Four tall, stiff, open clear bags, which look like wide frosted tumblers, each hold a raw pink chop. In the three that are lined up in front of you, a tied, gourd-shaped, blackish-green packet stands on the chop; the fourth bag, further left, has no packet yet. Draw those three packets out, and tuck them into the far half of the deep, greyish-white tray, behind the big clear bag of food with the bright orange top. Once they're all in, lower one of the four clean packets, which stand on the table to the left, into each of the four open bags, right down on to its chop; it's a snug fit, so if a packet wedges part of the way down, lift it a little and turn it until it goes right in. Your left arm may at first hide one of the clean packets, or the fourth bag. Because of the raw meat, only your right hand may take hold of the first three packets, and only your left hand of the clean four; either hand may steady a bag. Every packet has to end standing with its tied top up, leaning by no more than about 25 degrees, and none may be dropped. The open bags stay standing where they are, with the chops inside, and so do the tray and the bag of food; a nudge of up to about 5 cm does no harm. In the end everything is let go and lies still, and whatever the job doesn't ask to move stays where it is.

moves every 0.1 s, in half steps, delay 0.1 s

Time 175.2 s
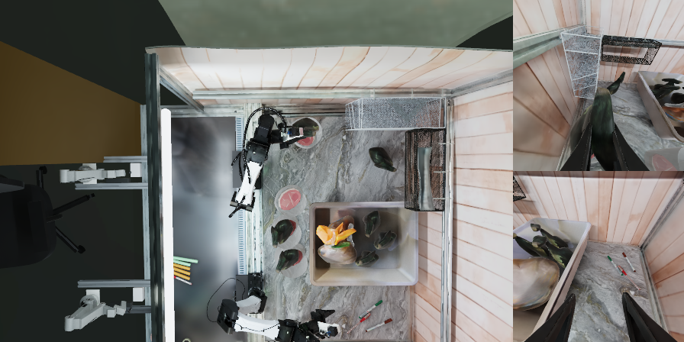C592 R578944077588544516518500402060 L543916272595530506508495400023

L504542484492502506490
L514546484496500510490
L522550486498498514490
L526562490500496518490
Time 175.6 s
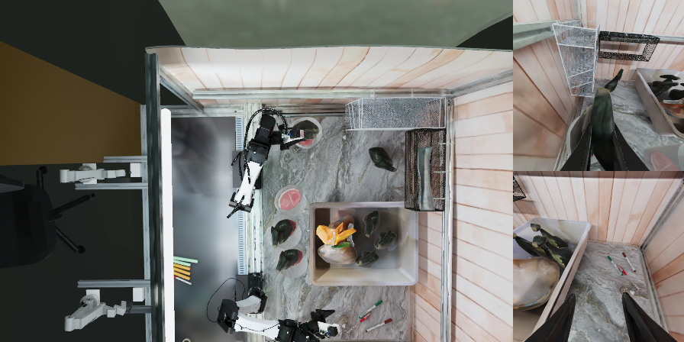C592 R578944077588544516518500402060 L545921269595532503505495400023

L526568496502490522490
L526576502502488522490
L522584504502488522490
L520588508502486522490
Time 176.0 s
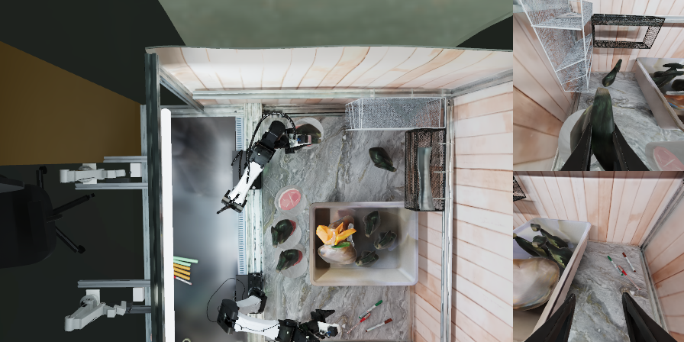C592 R578944077588544516518500402060 L550930265592540501502498400023

L520586510506486522490
L512558514508486514490
L504550518508484508490
L496546520506484504490
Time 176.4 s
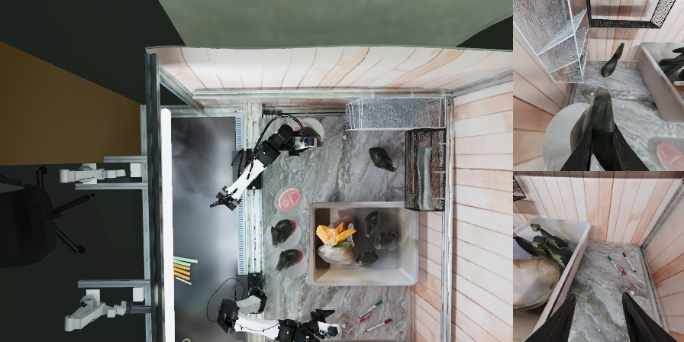C592 R578944077588544516518500402060 L554942263587549500501498400023

L496544518506488502490
L496540516504490502490
L498534514504490500490
L498530512504492500490
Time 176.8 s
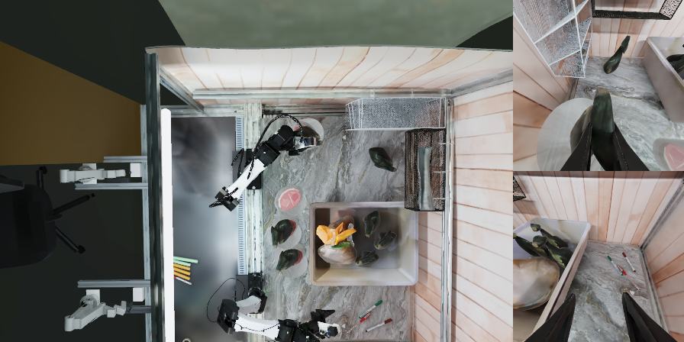C592 R578944077588544516518500402060 L554948264587550503504499400023

L496524512506492500490
L496520512504492500490
L496520510504492500490
L496522510504492500490
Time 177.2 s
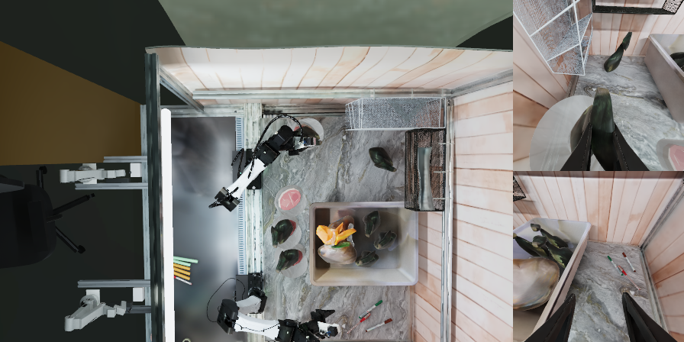C592 R578944077588544516518500402060 L554952265587550503504499400023

L496524510504492500490
L496522510504492500490
L496514510504492500490
L496508510504492500490
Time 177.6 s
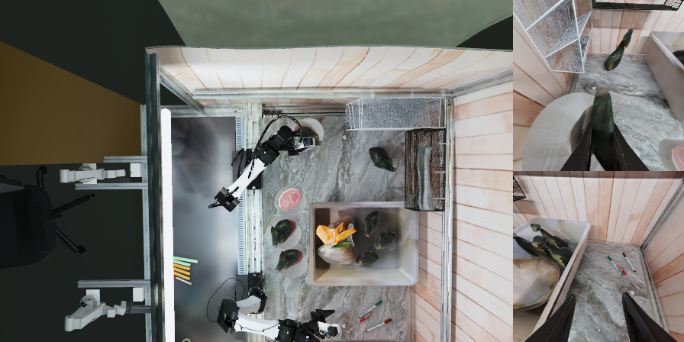C592 R578944077588544516518500402060 L554955265587550503504499400023

L496504510504492502490
L496506510504492502490
L496506510504492502490
L496506510504492502490
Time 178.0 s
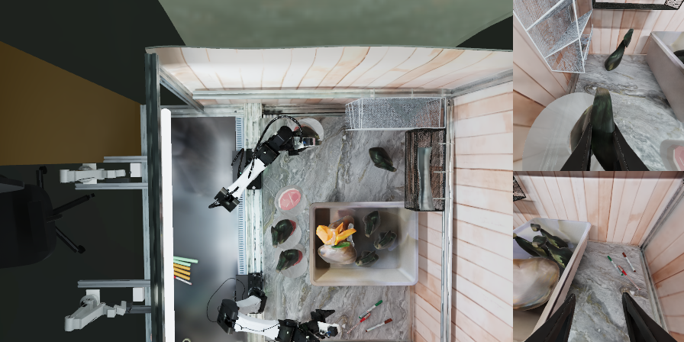C592 R578944077588544516518500402060 L554955265587550504505500400023

L496506508502494502490
L498504506
L500504504
L500504502
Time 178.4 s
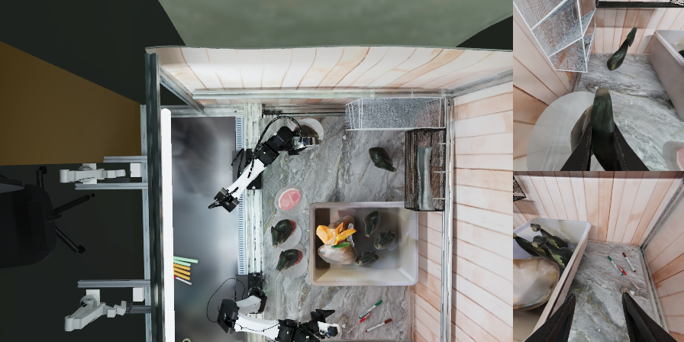C592 R578944077588544516518500402060 L553955266587550506507501400023

hold
hold
L498502500500500500537
L498502500500500500537
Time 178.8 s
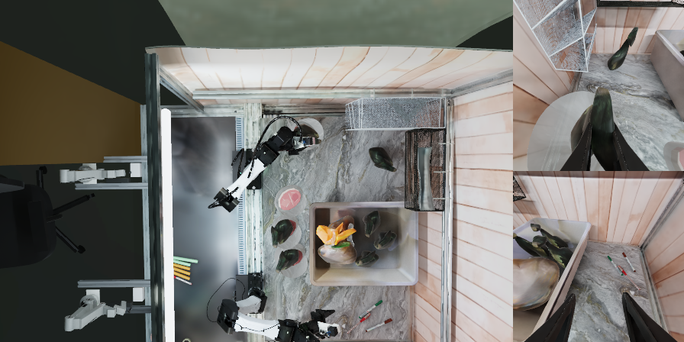C592 R578944077588544516518500402060 L553955266586550507507501400026

L498502498500500500530
L496514496494500504500
L496518494492500506500
L494518494492500506500
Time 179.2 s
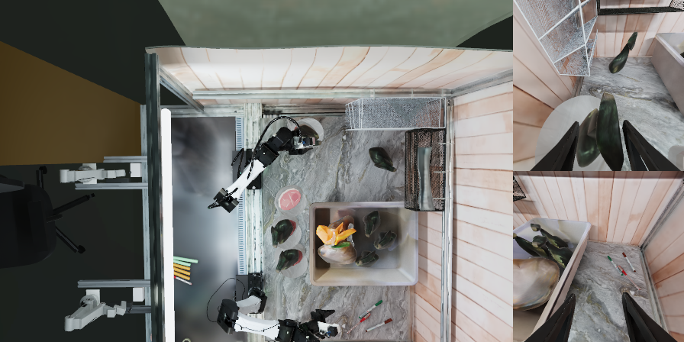C592 R578944077588544516518500402060 L554953267588547509508504400059

L496518494492500506500
L496518494492500506500
L496514494494500506500
L498510496
L498504498
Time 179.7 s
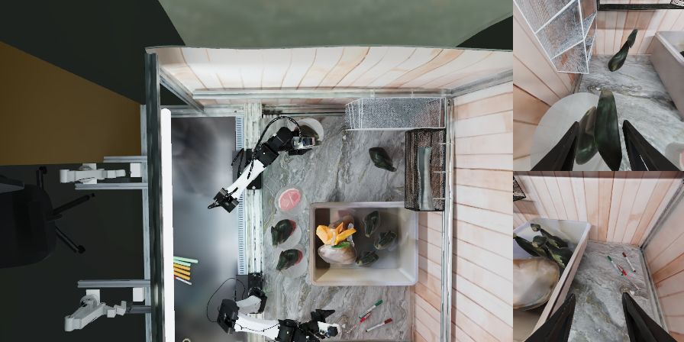C592 R578944077588544516518500402060 L553955266587549508508502400059

hold
hold
hold
hold
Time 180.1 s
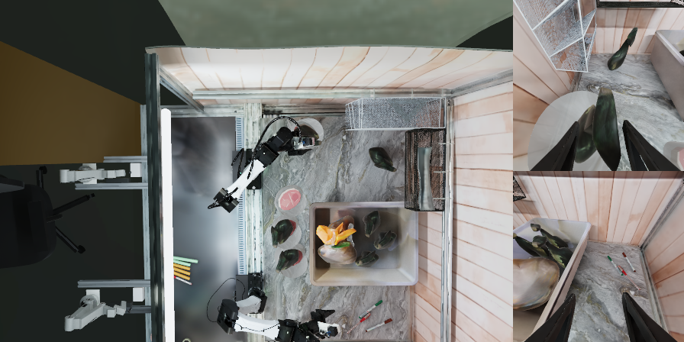C592 R578944077588544516518500402060 L553955266587550507507501400059

L484480500
L466460500
L442428495
L428394487504504494500
L444404473504512492500
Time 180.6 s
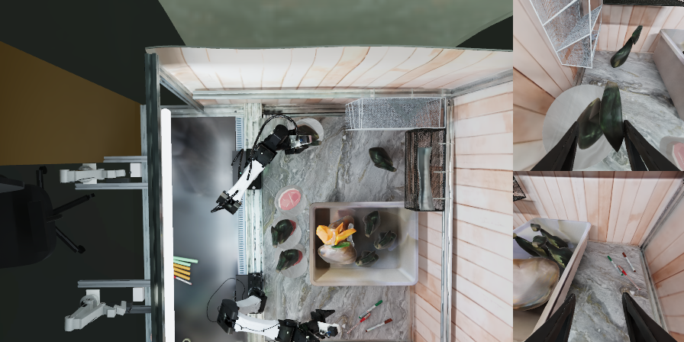C592 R578944077588544516518500402060 L547951268585552511512501401059

L465434458500518494500
L489468454494520496500
L499476462494518496500
L510476472496514494500
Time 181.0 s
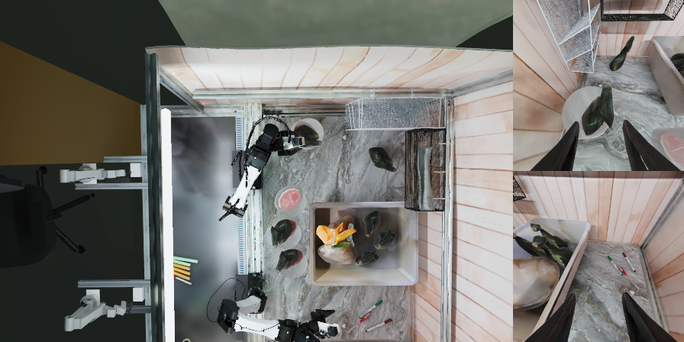C592 R578944077588544516518500402060 L541941266586550510510503401059

L516472478498512494500
L540470473500514492500
L564468473502516490500
L582474479502512490500
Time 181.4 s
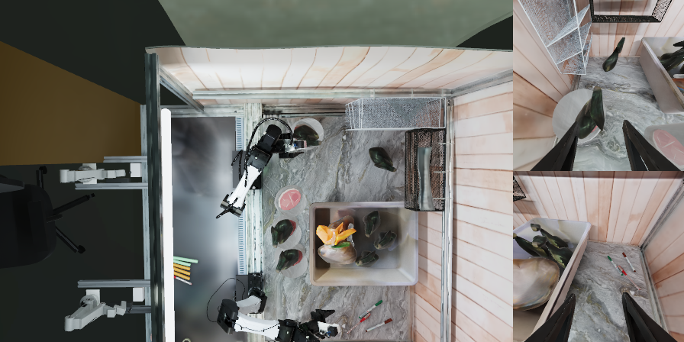C592 R578944077588544516518500402060 L544940261587550502501501400059

L588482493502506490500
L592490503502500490500
L568492513502494490500
L570492513504494488500
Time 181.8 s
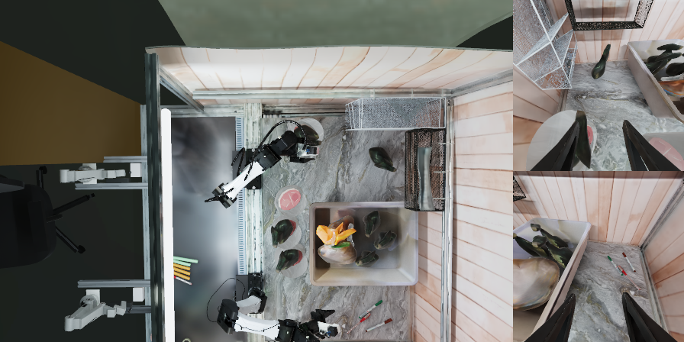C592 R578944077588544516518500402060 L557940255587549491490499401059

L576492509504498488500
L588490499504502486500
L570488501504502488500
L570486503504500486500
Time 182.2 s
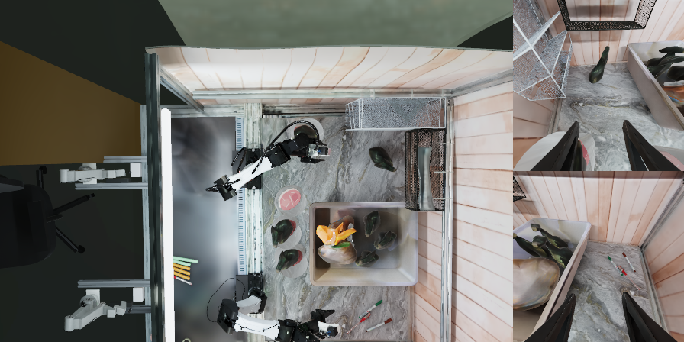C592 R578944077588544516518500402060 L569943253586549488487498401059

L576484501504502484500
L592490495504506484500
L574486497504504486500
L574476501504502482500
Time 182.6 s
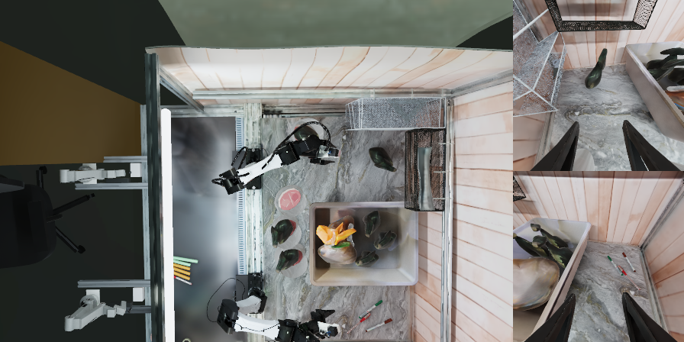C592 R578944077588544516518500402060 L579947251586549484483497401059

L580466499506504480500
L596466493506508478500
L578464497506506480500
L578462497504504478500
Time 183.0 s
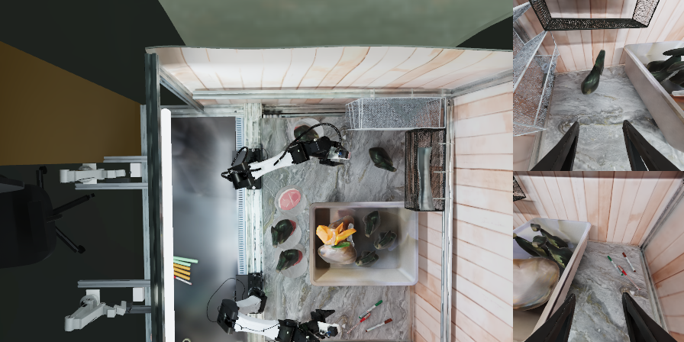C592 R578944077588544516518500402060 L590951249585548480479496402059

L582458495504506478500
L600460491504508478500
L580464495504506480500
L578466495502506480500
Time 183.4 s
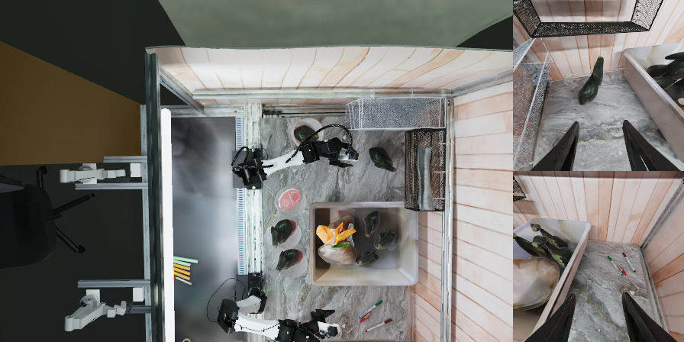C592 R578944077588544516518500402060 L601953247585546476474496403059

L582464493502508480500
L594464491502510478500
L578468491502508480500
L564468491500508482500
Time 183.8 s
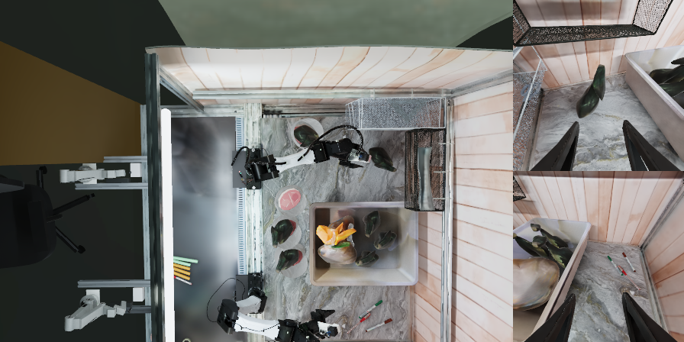C592 R578944077588544516518500402060 L613955245586544473471497404059

L558462491500508482500
L558458491500510482500
L552464489500510482500
L542468489500508484500
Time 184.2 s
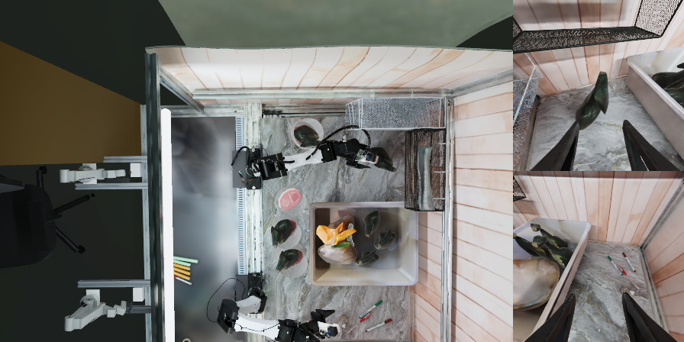C592 R578944077588544516518500402060 L620955244586542471469498405059

L536468489500508486500
L534466492500508486500
L534464494500508484500
L532468494500506486500
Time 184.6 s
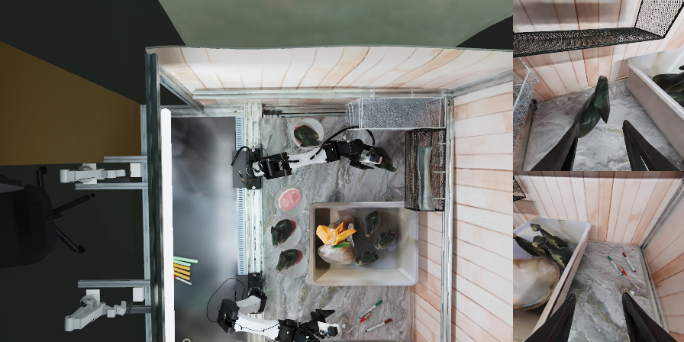C592 R578944077588544516518500402060 L624956243586541469467498406059

L532470492500506486500
L526466494500506486500
L522464496500506486500
L516464498500504486500
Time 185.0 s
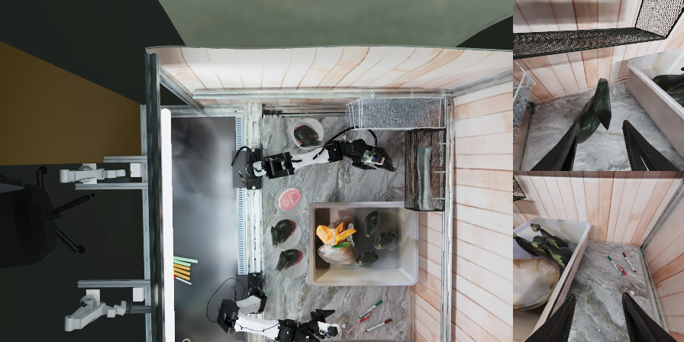C592 R578944077588544516518500402060 L626957243585541468466498406059

L516464498500504486500
L514466498500504488500
L514466498500504488500
L512470498500504490500
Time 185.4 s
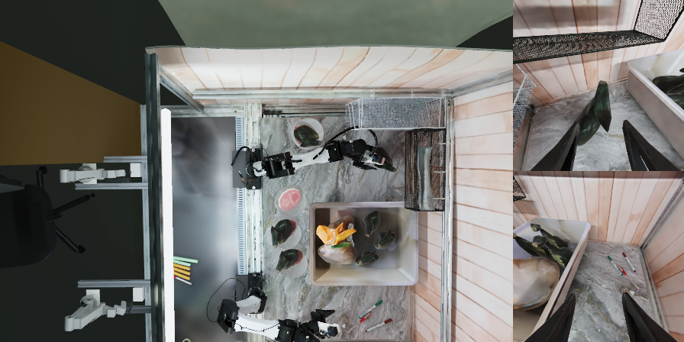C592 R578944077588544516518500402060 L627955243586539467465498406059

L508480500500502492500
L504492500
hold
L500504502
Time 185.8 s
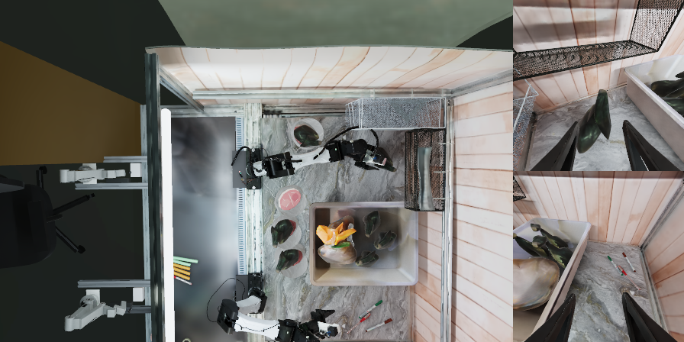C592 R578944077588544516518500402060 L629952242587535466463500407059

L500504502
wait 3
L516520492
L528532486500502502500
L532536484
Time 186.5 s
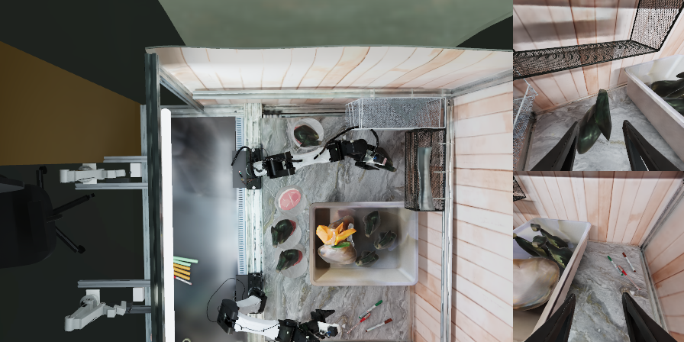C592 R578944077588544516518500402060 L630953242587535465463499407059

L532532484
L528518488
L528506492502498494500
L524504494502496494500
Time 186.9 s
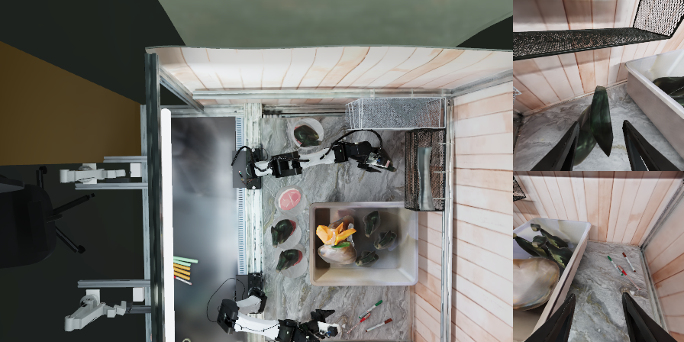C592 R578944077588544516518500402060 L634960239585537463461497408059

L520504498502496496500
L518504498504496496500
L518504498504496498500
L518506498504496498500
